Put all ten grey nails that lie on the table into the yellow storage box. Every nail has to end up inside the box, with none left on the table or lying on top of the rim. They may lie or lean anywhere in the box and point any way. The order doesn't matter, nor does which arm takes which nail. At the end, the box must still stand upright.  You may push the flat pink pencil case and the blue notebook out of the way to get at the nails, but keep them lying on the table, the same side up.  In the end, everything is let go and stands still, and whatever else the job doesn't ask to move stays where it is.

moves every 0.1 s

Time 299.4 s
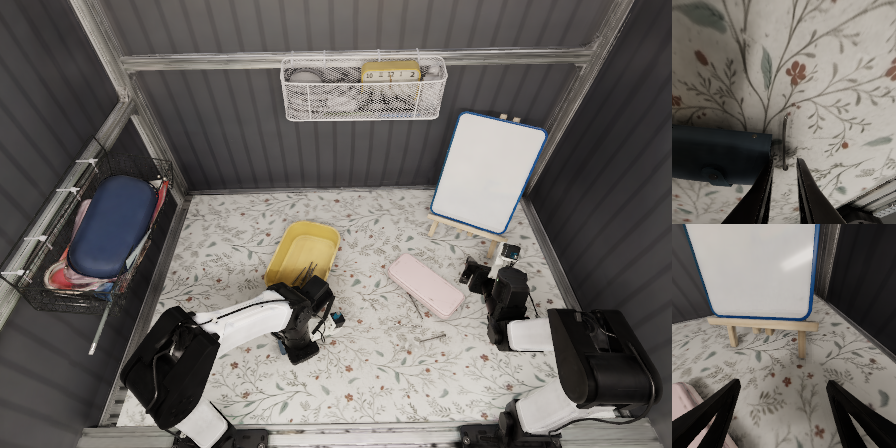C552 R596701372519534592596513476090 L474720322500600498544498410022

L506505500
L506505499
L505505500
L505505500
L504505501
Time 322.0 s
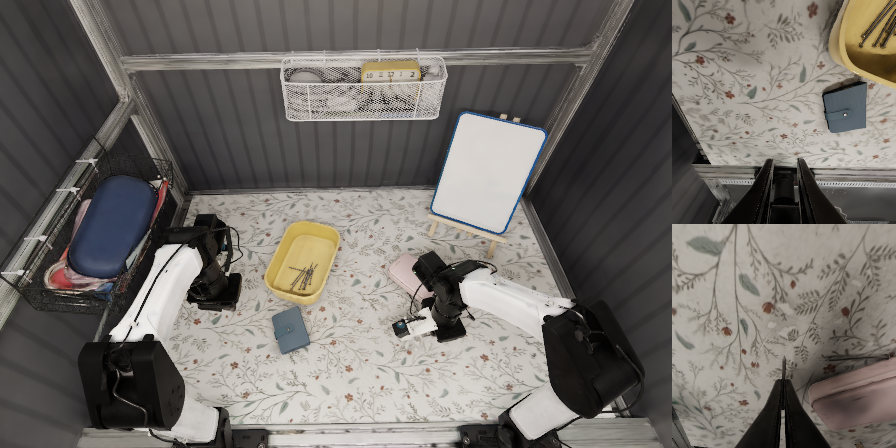C552 R556712332499600498479501598002 L434689338500600500600500499023

R499467500
R500481498
R498488500
R496489504
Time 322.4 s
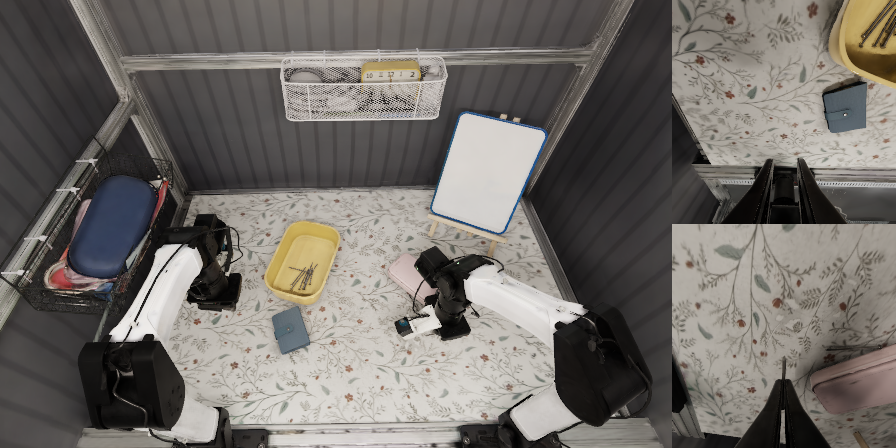C552 R557708330500600496479504598002 L434689338500600500600500499023

R495489506503500502499
R495490506503501502499
R497493505503501501499
R498496502
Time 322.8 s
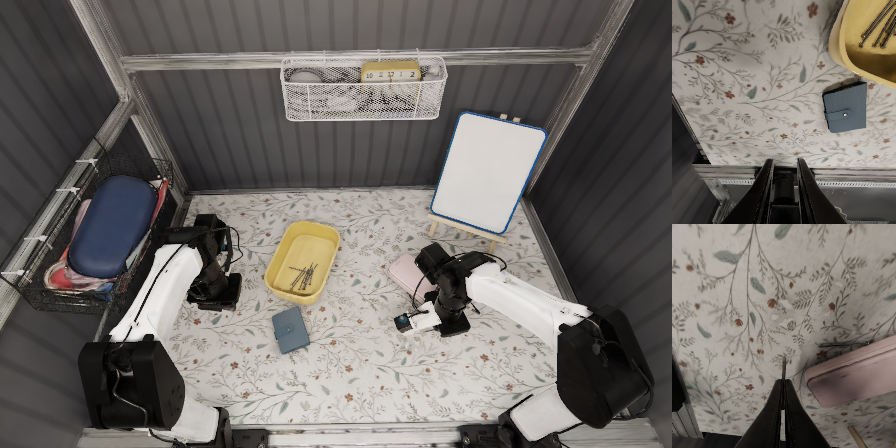C552 R556706332499600498479501598002 L434689338500600500600500499023

hold
hold
hold
R495495503502503502499
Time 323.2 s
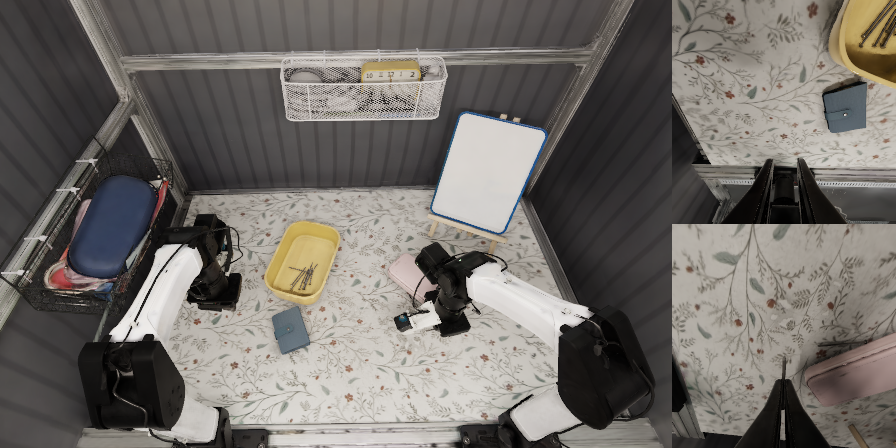C552 R556705332499600499480501598002 L434689338500600500600500499023

R490491505503505504499
R471485514506509507499
R452482522507511510499
R434482529507512513499
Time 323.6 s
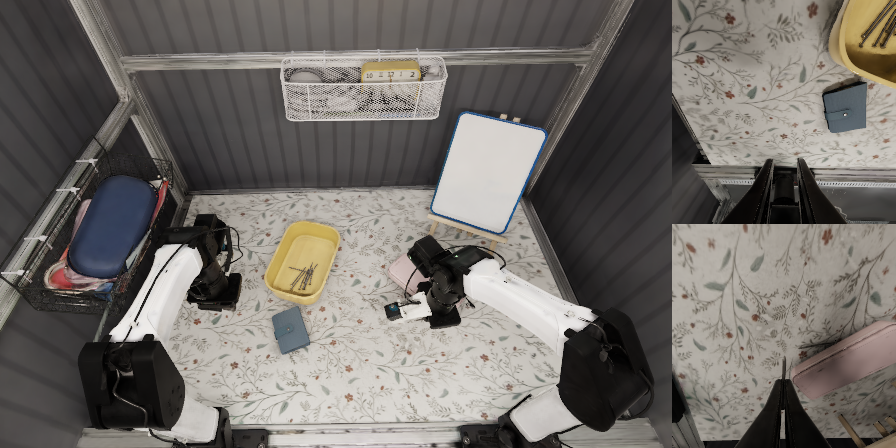C552 R548699337493600507487492599002 L434689338500600500600500499023

R426487533506514514499
R422492535504515514499
R421492537505515515499
R419490539505515516499
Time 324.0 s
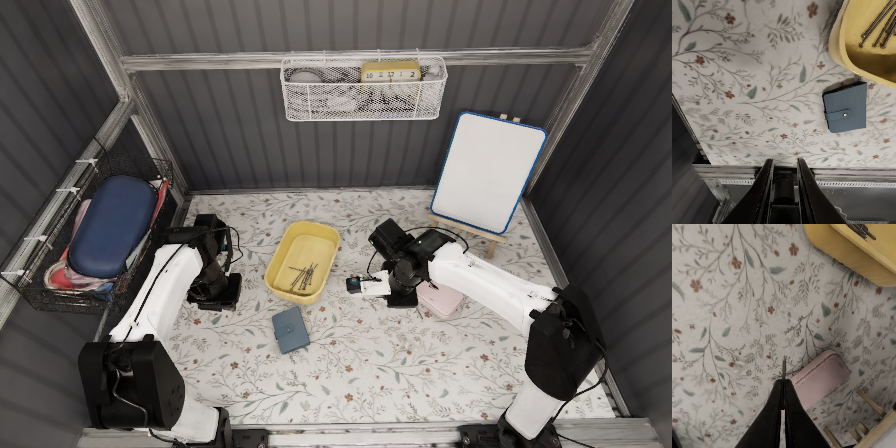C552 R528694347484598515497484599002 L434689338500600500600500499023

R419490538505515517499
R419490538505515517499
R418490538504514517499
R418491539504514517499
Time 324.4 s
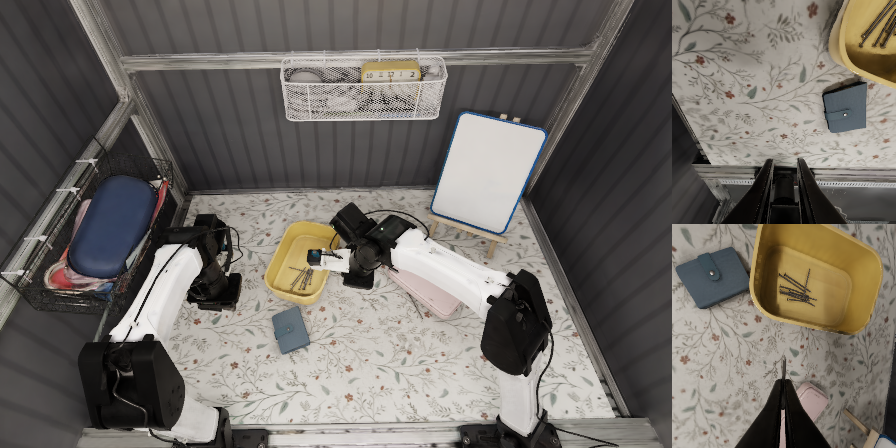C552 R501687361471592526515477596002 L434689338500600500600500499023

R419493540504513517499
R428509535501513514499
R436524531498513510499
R456545521495511503499
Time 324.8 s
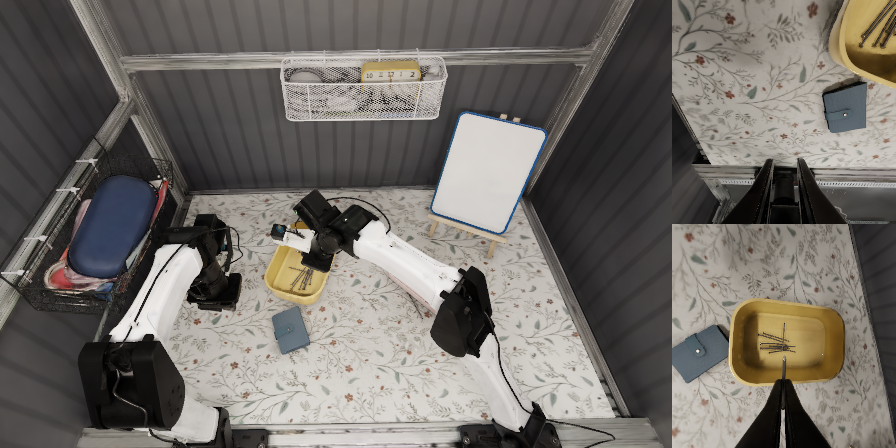C552 R478685372460585534529477593002 L434689338500600500600500499023

R472559513492509499499
R489565504491507495499
R494560503492506494499
R495552503494505495499
